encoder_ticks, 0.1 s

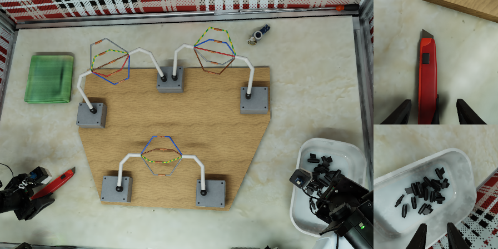R joints -54 64 45 -52 -19 -108, 182 -463 123, 45 -7 -89, 74 -54 41, 25. L joints 23 71 28 -43 24 74, 190 308 32, 23 -35 -91, -80 -60 3, 58. Camera 123 -238 942, 26 14 -95, 0 -99 -14
1436,2777,2558,1461,1830,819,25,2308,2857,2372,1564,2326,2890,58

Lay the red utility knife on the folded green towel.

1436,2777,2558,1461,1830,819,25,2304,2873,2358,1612,2316,2877,58
